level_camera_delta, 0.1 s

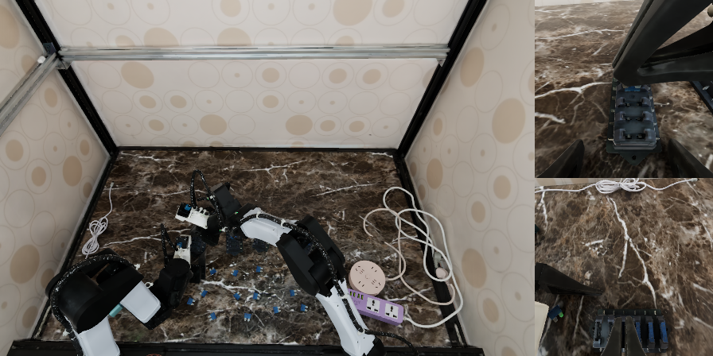R -232 851 459, -78 62 7, 11 2 99, 4. L -243 909 414, 8 47 88, 99 3 -10, 75. Camera 929, -1 79 62, 100 1 0

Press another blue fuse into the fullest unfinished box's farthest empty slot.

R499505500503500500496 L506498506502502498501
